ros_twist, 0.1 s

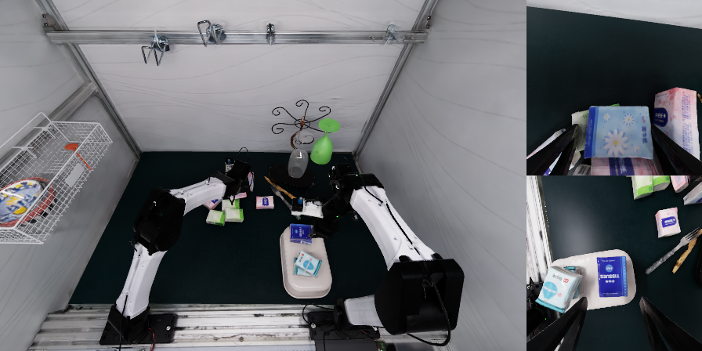R 257 -226 165, 4 40 -92, 99 -15 -2, 70. L 515 65 47, 64 14 -75, 19 -98 -2, 88. Camera -55 -60 793, 64 -1 -77, -2 -100 0

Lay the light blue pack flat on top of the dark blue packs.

right_twist: {linear: {x: 0.014, y: -0.139, z: -0.002}, angular: {x: 0.00, y: -0.22, z: -0.37}}
right_gripper: {position: 0.070}
left_twist: {linear: {x: 0.012, y: 0.000, z: -0.013}, angular: {x: 0.00, y: 0.00, z: 0.00}}
left_gripper: {position: 0.089}
